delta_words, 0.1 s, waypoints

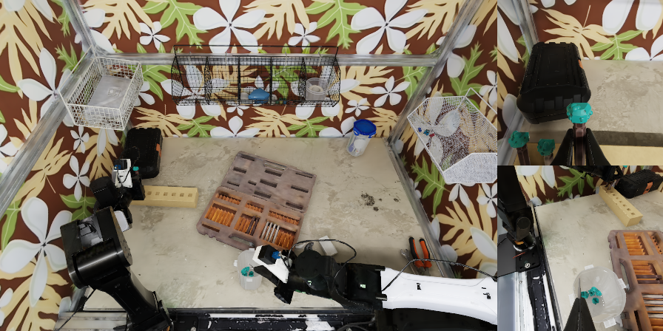R 25 688 219, -81 50 31, 36 0 93, 2. L -388 765 561, 4 35 94, 100 -4 -3, 10. Camera 885, 0 78 63, 100 0 0

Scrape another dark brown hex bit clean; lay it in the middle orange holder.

R left 1 down 4 tipright 1 close 2 L right 90 up 40 near 90 tipnear 20 cw 15 tipright 9 close 10
